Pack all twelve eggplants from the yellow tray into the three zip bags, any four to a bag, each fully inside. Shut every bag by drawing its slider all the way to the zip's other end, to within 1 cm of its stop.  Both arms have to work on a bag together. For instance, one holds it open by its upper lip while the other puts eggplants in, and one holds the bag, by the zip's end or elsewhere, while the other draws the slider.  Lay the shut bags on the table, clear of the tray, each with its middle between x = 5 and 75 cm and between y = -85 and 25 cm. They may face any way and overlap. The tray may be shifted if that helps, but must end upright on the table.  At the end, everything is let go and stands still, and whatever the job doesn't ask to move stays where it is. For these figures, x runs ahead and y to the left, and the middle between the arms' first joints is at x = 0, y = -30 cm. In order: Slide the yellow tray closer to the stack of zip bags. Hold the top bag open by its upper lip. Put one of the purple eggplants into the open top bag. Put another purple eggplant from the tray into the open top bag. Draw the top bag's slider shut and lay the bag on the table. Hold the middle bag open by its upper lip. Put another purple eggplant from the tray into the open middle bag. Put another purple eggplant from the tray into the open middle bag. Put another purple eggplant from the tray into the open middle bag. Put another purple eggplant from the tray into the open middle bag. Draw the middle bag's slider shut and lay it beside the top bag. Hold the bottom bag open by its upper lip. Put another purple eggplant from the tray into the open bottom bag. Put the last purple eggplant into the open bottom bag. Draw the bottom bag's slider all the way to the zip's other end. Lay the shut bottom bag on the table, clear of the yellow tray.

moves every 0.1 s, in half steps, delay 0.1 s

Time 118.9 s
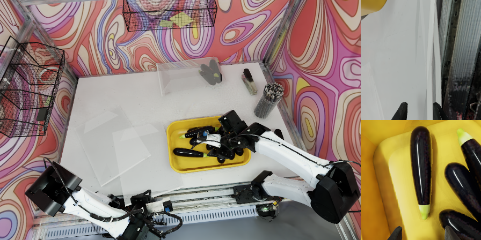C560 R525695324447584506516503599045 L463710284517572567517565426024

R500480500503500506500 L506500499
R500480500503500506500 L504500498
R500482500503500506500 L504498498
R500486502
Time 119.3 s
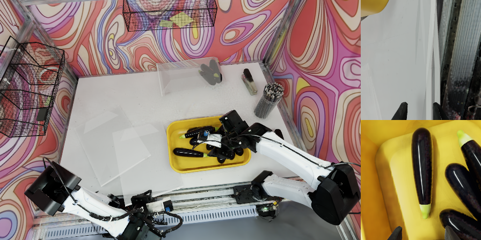C560 R525694323445584507516503599045 L463710284517573567519564425024

R498492502
R498496502
R498496502
R498498502
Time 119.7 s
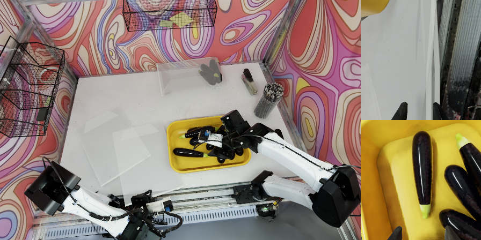C560 R525693323444583507516502599045 L464710283518573566519564425024

R498498502
R498498502
R500498504
R500498504
R500498504
R498498502
R498498502
hold
R500498504
R500498502
R498498502
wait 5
R493504505502500502500 L498502500500500500475
R487508507504500504500 L498502500500500500475
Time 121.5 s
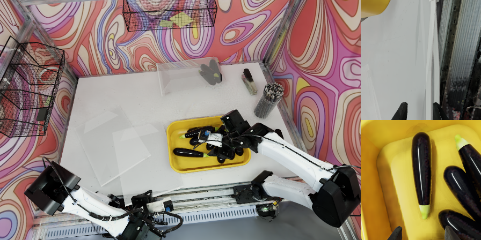C560 R525693324444582507516502599045 L464710283518573566519564425016

R485514507 L498502500500500500492
R486524503500498504500
R488534497
R491540491494498501500
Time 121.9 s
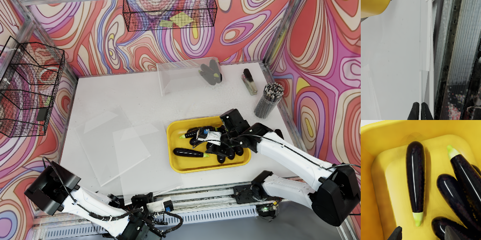C560 R523692326441580511515498599045 L464710283518573566519564425001

R489540489494496501500 L482492519502492502499
R487538489496496502500 L465482535504486504499
R485538489496496502500 L451474556504480504499
R485538489496498504500 L444472565503482506499
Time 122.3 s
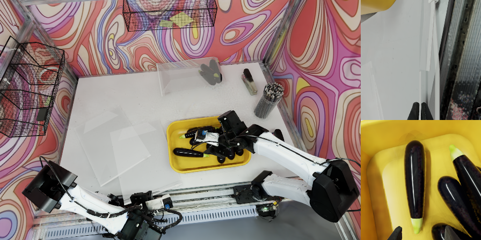C560 R521696327440580510514498599045 L462708286516573567524563426001

R485540489494498503500 L445478576503488508499
R485540489494498503500 L453482576501496510499
R485540489494498501500 L467480577499506508499
R487538489494498501500 L483474575495516506499
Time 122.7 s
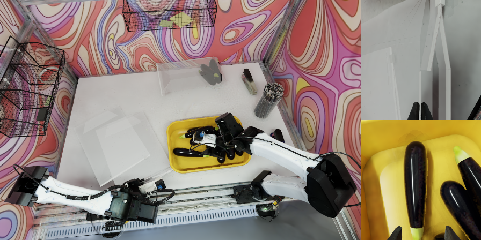C560 R519700327439579510513498599045 L454704298508574567536560429001

R491536489 L504466571492524497499
R493534487 L518460564491530491499
R495530486 L534464547493534491499
R495530484494498499500 L548448546491534483499
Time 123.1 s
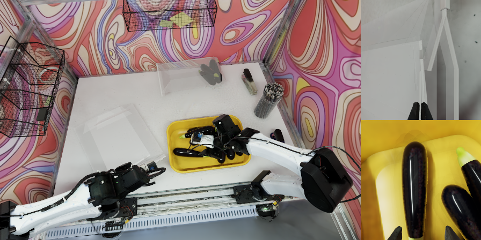C560 R517702328438578510513498599045 L447699310505577564540557428001

R497532484494500497500 L554434553492528475499
R499532484492500497500 L547432556492520471499
R499532484492500497500 L547428556491518469499
R499534486494500497500 L547424556487518469499
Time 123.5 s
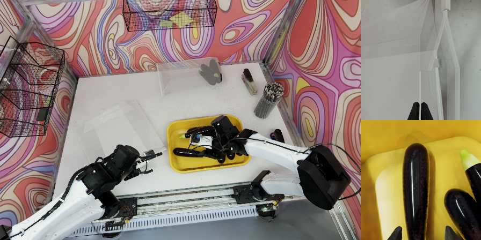C560 R515704328437577509512498599045 L447692317512581557542548423001

R499534484494500497500 L545424554487516471499
R499534484494500495500 L544422552485514471499
R499532486494500495500 L542426544478514472499
R501532488494502495500 L539428540478512472499
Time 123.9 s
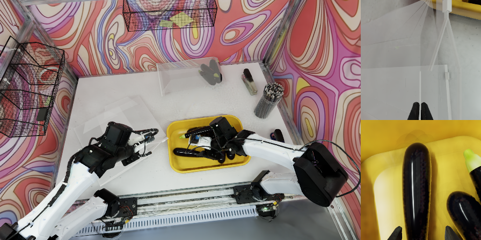C560 R514706327437577509512499599045 L450682326519585548546536419001

R503534488494502495500 L537424539476512472499
R503534488494502495500 L533426535470510471499
R503534488494502495500 L529434531472510473499
R503534486494502495500 L529434531474508474499
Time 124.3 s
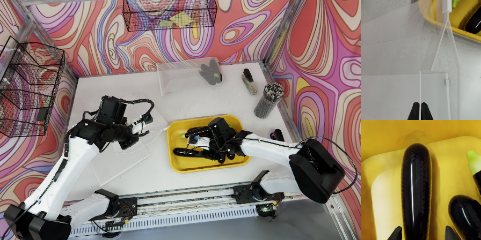C560 R513707328437577508512499599045 L452671335527589537550520416001

R503534486495502493500 L526436524474508474499
R505534486495500493500 L526434526476506474499
R507532487497502494500 L523454516484508479499
R509530487497502494500 L522462506489508483499
